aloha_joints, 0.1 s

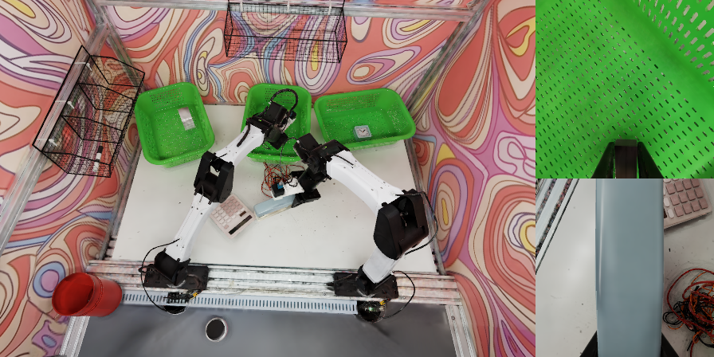R joints 34 101 82 -68 -26 -80, 237 -58 141, -21 40 -89, 91 41 -3, 36. L joints -30 154 138 -42 0 15, 556 -9 35, 47 -25 -85, -66 -74 -15, 17. Camera -117 13 963, 46 1 -89, 4 -100 1
[-0.528, 2.689, 2.417, -0.738, -0.005, 0.258, 0.19, 0.594, 1.765, 1.428, -1.188, -0.461, -1.390, 0.40]

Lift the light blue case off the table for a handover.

[-0.528, 2.684, 2.414, -0.736, -0.005, 0.260, 0.00, 0.591, 1.762, 1.451, -1.179, -0.533, -1.396, 0.00]
